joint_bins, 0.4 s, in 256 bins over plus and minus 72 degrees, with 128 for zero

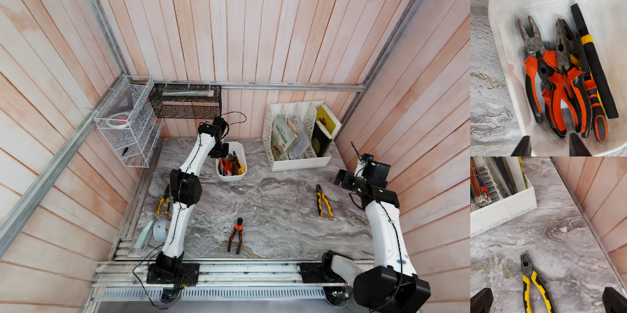R joints -19 62 58 -39 2 2, 303 -417 225, 68 -27 -68, -37 -93 0, 90. L joints -18 140 146 -79 4 -14, 499 130 130, 24 -14 -96, -8 -99 12, 29. Camera -121 73 892, 63 -1 -78, -1 -100 1

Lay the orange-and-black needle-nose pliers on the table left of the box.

128 128 128 128 128 128 255 128 130 131 126 129 128 78
